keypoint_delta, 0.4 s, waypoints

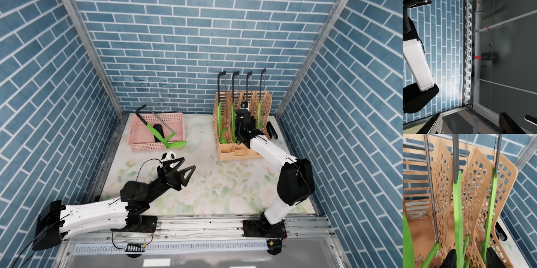R 286 636 628, 42 35 84, 89 -36 -29, 33. L -23 505 270, 74 -56 38, -61 -79 2, 59. Camera 882, 4 78 63, 100 -5 0

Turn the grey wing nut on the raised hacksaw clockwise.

R480548523529489498529482482 L500500500497496500503503500
